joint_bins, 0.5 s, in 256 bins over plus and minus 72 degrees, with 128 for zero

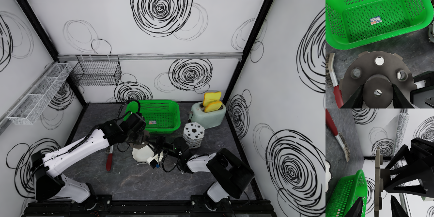R joints 41 86 24 60 -27 -90, 246 15 186, 37 93 -2, 1 2 100, 43. L joints -50 84 79 -57 -17 -29, 266 71 212, 51 -15 -85, -28 -96 0, 43. Camera -148 -69 882, 67 1 -74, 0 -100 -1

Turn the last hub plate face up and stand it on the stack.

129 128 128 129 129 128 97 128 128 128 128 128 128 0
